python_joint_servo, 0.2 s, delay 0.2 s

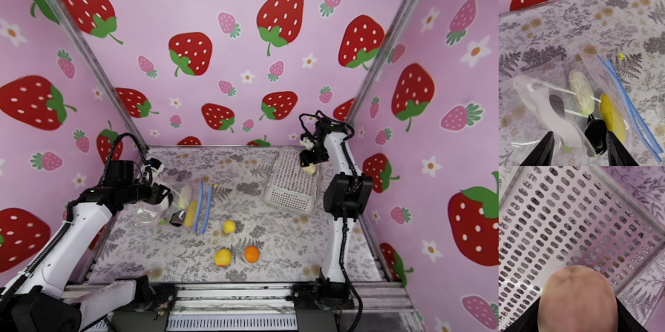R joints -5 133 132 -76 -8 -23, 499 -331 145, 24 9 -97, 32 -95 -1, 62. L joints 3 69 59 -41 13 17, 326 277 202, 59 -21 -77, -35 -94 -1, 50. Camera -51 -55 796, 64 0 -77, -1 -100 0
right.servo_j([-0.087, 2.322, 2.298, -1.328, -0.136, -0.405])
right.gripper.move(0.062)
left.servo_j([0.051, 1.212, 1.024, -0.722, 0.225, 0.303])
left.gripper.move(0.050)

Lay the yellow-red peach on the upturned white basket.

right.servo_j([-0.090, 2.298, 2.261, -1.301, -0.133, -0.399])
right.gripper.move(0.082)
